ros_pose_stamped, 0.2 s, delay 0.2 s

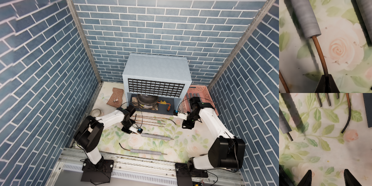R 266 -283 139, 3 15 -99, 91 -42 -3, 51. L 223 97 55, -16 -29 -94, -89 45 2, 5. Camera -92 29 906, 64 3 -77, 4 -100 0
right_pose: {position: {x: 0.2656, y: -0.2833, z: 0.1387}, orientation: {x: -0.842, y: -0.535, z: -0.054, w: 0.053}}
right_gripper: {position: 0.0514}
left_pose: {position: {x: 0.2227, y: 0.0975, z: 0.0554}, orientation: {x: 0.519, y: -0.838, z: 0.081, w: 0.146}}
left_gripper: {position: 0.0053}

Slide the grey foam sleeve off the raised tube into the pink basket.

right_pose: {position: {x: 0.2463, y: -0.2317, z: 0.1234}, orientation: {x: -0.778, y: -0.621, z: -0.065, w: 0.066}}
right_gripper: {position: 0.0525}
left_pose: {position: {x: 0.2544, y: 0.0691, z: 0.0726}, orientation: {x: 0.513, y: -0.839, z: 0.091, w: 0.157}}
left_gripper: {position: 0.0000}
